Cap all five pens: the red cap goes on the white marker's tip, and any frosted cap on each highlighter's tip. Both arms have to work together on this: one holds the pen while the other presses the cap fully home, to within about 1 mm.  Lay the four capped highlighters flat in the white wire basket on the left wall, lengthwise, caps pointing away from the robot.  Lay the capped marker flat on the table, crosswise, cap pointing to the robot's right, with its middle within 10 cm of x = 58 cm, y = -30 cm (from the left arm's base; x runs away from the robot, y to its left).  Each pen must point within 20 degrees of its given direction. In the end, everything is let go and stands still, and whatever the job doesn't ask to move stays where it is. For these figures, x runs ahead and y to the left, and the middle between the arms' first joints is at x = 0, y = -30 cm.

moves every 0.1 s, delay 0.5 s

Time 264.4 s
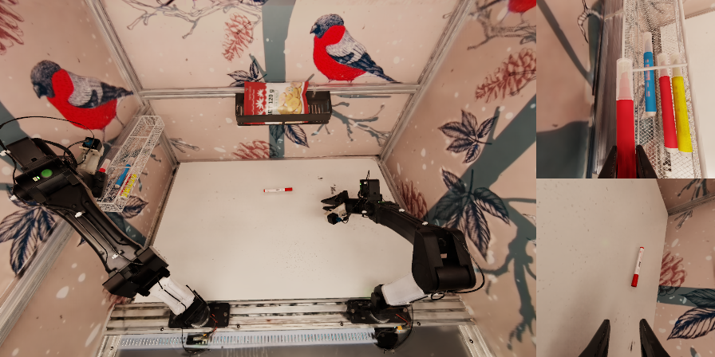C550 R553690371424552540473420554028 L372624349467572561592539504014

hold
hold
L501499501
L501498501
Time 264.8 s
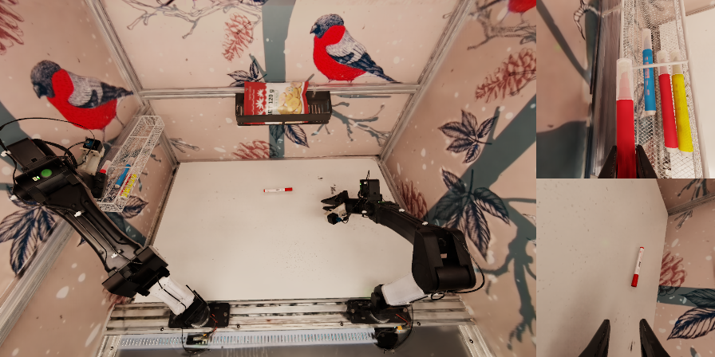C550 R553690371424552540473420554028 L372625349467573560592539503014

L501498501
L501498501
L500498500
hold
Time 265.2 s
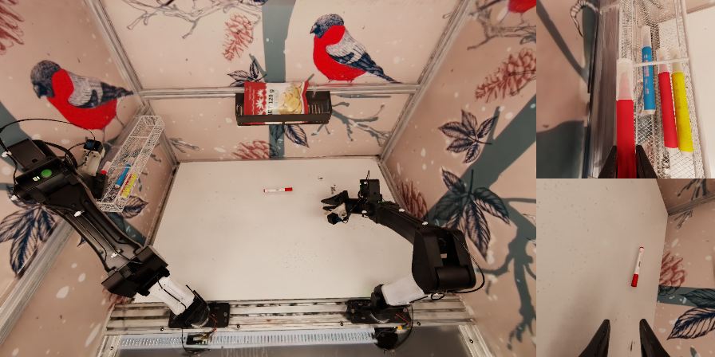C550 R553690371424552540473420553028 L372626349468574560593538503014

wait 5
L500505500498500499490
L500511500496500497490
L500518500494500495490
L500524500493500493490
L500527499492500492490
L500529499491500491490
L500524508494495494490
L500520518496490497490
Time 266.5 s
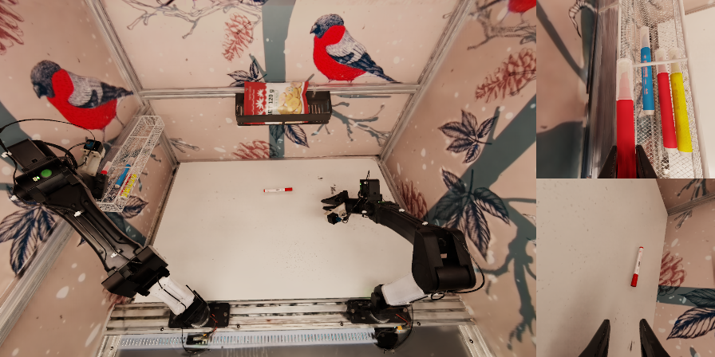C550 R553690371424552540473420553028 L372627349469574559593537502014

L499515515498490500490
L498509512500492502490
L494506503500493503490
L496503499500494505490
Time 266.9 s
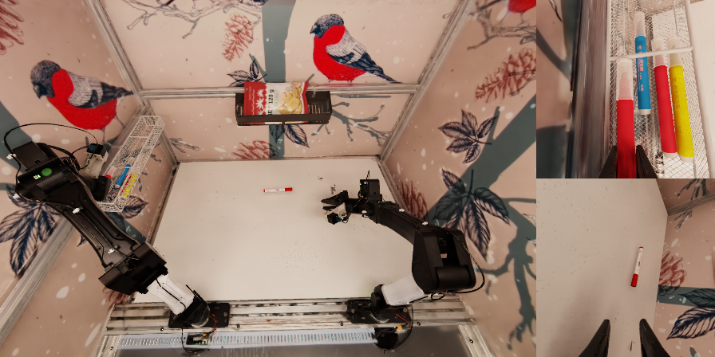C550 R553690371424552540473420553028 L371633350474579555595531501014

L497498497501496506490
L499499497501497506490
L499499498500497504490
L499499499500497504490
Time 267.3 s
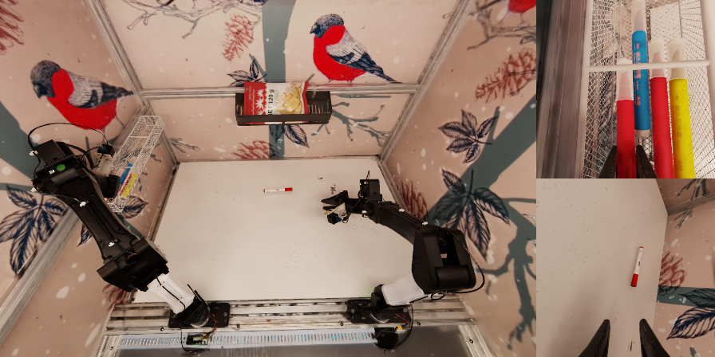C550 R553690371424552540473420553028 L372639355474582551596528504014

L499498499500497503490
L500499498500498502490
L501498498499498502490
L501498498499498502490
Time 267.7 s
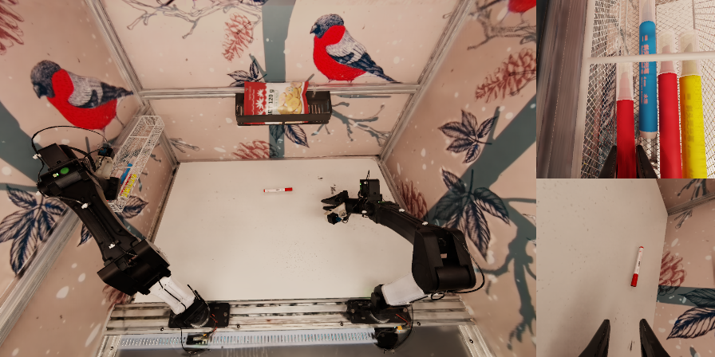C550 R553690371424552540473420553028 L372640354471581551595530506014

L501498498
L500499498
L500499498
hold
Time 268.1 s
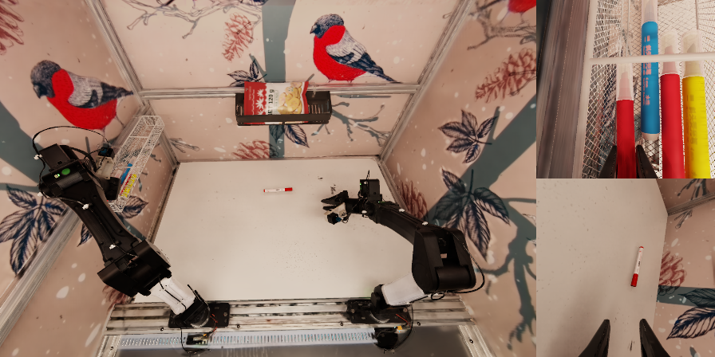C550 R553690371424552540473420553028 L371640354470580552595531507014

hold
hold
L500499500501500500514
L500498500501500500508
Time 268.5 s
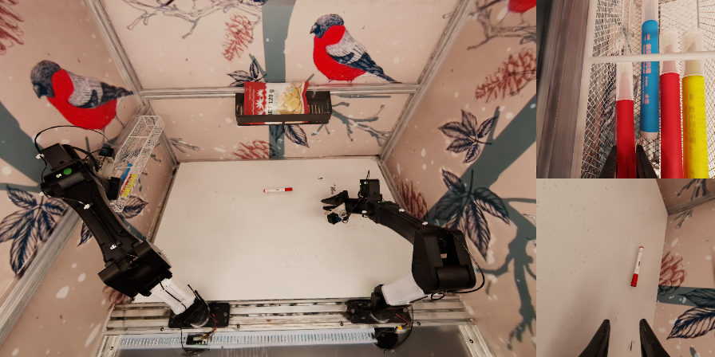C550 R553690371424552540473420553028 L371640354468580550594533508014

L501494497502500501505
L500491496502499502500
L502485491503499503500
L503479488504498504500
L505473483506498506500
L506469480507498507500
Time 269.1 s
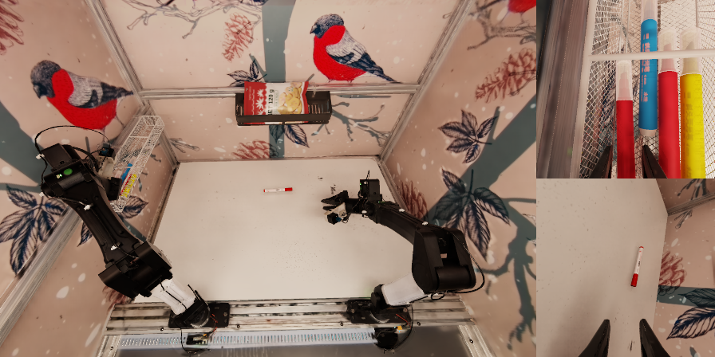C550 R553690371424552540473420553028 L372639354467580551594533509022

L509470486510503501500
L511474495512510496500
L516481505513516491500
L523484509514520488500
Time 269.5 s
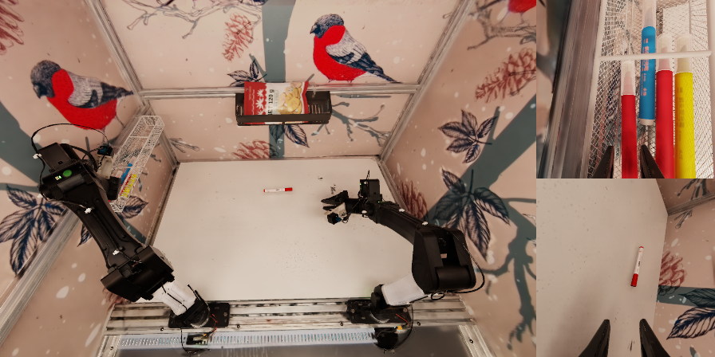C550 R553690371424552540473420553028 L373634351464576553592537510021

L537489510510518489500
L547491508506513492500
L551493504503509495500
L553494500502506496500
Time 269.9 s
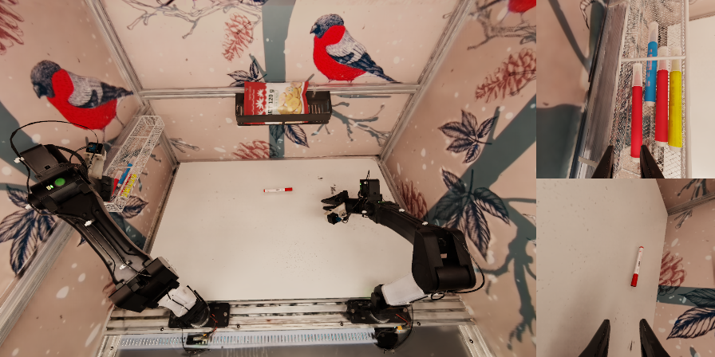C550 R553690371424552540473420553028 L375623346463568563592538514021

L537498497500502496500
L521504498498499496500
L506509500497498496500
L500512501496498496500
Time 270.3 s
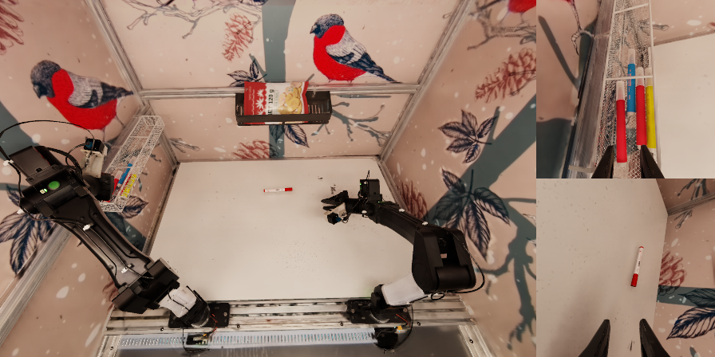C550 R553690371424552540473420553028 L386620349475564573595532504021

L499509501497499497500
L500506501497500497500
L501506501498501497500
L501506502498501498500
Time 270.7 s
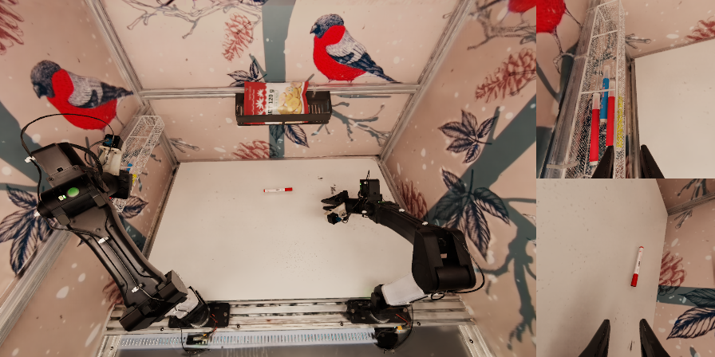C550 R553690371424552540473420553028 L397617348477562575595531503021

L500505502
L500504502
L500504502
L500503502
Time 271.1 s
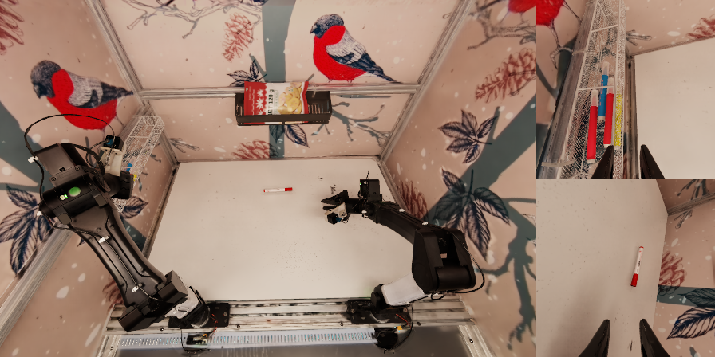C550 R553690371424552540473420553028 L396618348477564574595530504021

L500501501
hold
hold
hold
hold
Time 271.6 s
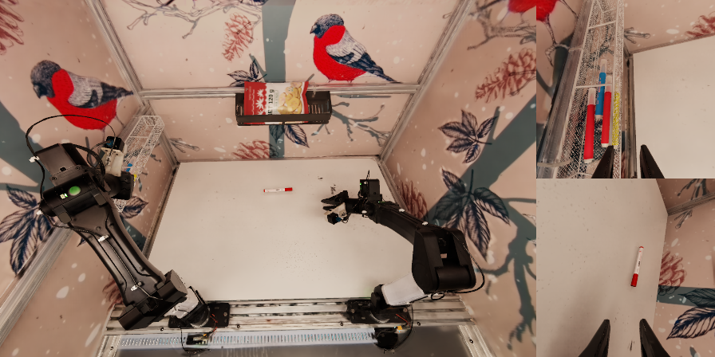C550 R553690371424552540473420553028 L396619348478565573596529503021

hold
hold
hold
hold
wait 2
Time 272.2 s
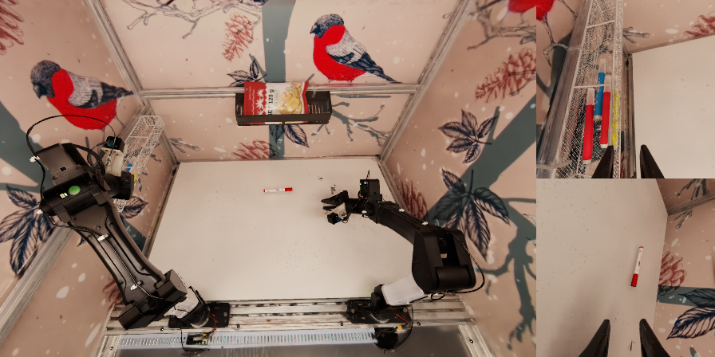C550 R553690371424552540473420553028 L396619348478565573596529503021

hold
hold
hold
hold
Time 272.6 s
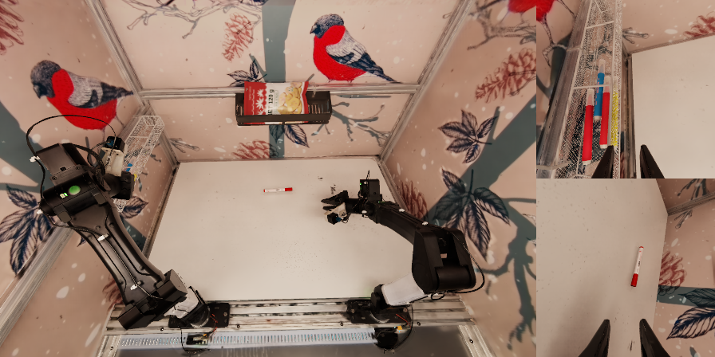C550 R553690371424552540473420553028 L397619348479565573596529503021

done
